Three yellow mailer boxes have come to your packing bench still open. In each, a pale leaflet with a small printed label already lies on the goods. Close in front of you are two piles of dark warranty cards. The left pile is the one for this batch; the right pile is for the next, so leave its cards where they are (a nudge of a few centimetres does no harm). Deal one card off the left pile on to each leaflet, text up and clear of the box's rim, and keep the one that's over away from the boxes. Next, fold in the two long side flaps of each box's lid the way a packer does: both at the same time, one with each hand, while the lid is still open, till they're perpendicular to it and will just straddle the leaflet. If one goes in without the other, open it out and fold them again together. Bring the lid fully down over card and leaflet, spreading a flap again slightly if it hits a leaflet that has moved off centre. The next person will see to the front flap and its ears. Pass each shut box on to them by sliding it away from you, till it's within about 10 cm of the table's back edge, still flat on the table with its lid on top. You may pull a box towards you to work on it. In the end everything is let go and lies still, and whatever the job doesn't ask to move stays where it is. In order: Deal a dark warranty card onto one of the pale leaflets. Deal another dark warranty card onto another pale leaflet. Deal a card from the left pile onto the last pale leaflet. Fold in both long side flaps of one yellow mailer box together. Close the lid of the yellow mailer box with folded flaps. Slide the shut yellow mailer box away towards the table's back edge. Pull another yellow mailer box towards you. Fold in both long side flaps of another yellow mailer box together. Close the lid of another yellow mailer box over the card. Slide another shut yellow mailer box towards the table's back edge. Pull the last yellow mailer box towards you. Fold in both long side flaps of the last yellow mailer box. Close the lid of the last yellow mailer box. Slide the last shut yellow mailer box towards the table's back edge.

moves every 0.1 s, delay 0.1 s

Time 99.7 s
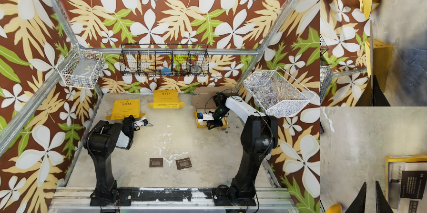C550 R585682356480597488505513599016 L450687387491528596503596473002

R533482536524493490506 L488499541500506500498
R529482536523494491500 L490498540501505500498
R523483536522495493500 L490498542501505500498
R517484536521497494500 L492499543500505500498
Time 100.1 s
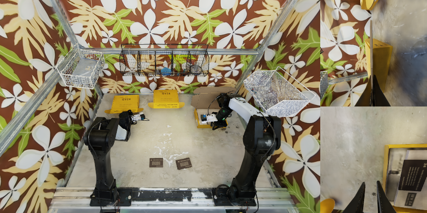C550 R591685358486599491500509600022 L447687399495527596502596473002

R513484535520498495500 L493500539500504500498
R511481534519498496500 L494499535500504500498
R510479532519499497500 L495500531500504500498
R510478531518499497500 L496501522
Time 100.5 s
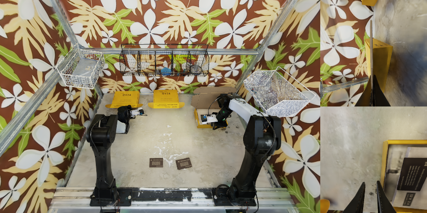C550 R592687359488599494499506600022 L445687410499528596500596472002

R510478530517499497500 L497500514
R510476530517499497500 L498500506
R510476530517499497500 L498499505
R509476528516500497500 L498499505501500500538
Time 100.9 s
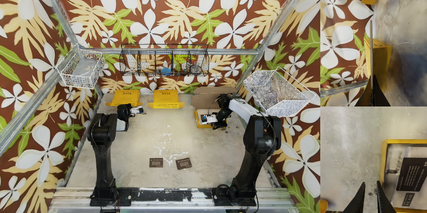C550 R593687360489599496498504600022 L444687412500528596500596472002

R506477524514500498500 L499499505501500500538
R503483517510500499500 L499500505500500500525
R501492509505500500500 L499501502
R500501502 L499501489
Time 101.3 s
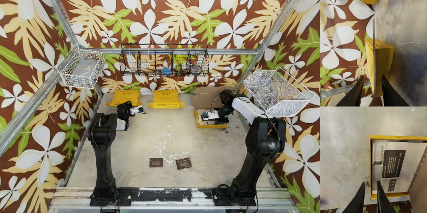C550 R594681367490599509498491600022 L444687413500527596499596473038

R500503499 L499501477
R500504498 L500500469
R500503498 L500488470
R499503498 L500476478505500499500
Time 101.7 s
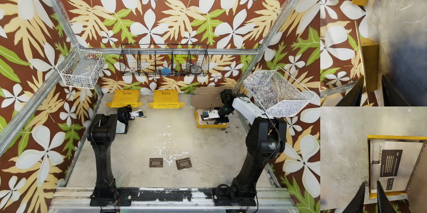C550 R595681367490599510498490599022 L444694405500534594499594466039

R499503498 L501470484508500499500
R499503498 L500471488508500499500
R499503498 L500475492507499499500
R499503498 L500477493506499499500
